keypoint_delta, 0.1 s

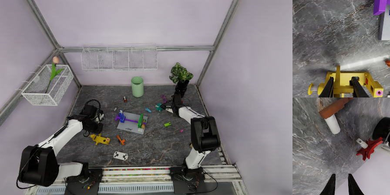R 257 810 531, 31 80 51, 22 -58 78, 24. L -321 799 370, 6 97 24, 97 0 -24, 27. Camera 878, 0 77 63, 100 0 0

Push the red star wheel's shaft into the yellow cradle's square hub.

R504495531495493517508488507 L500500500475500506526500494
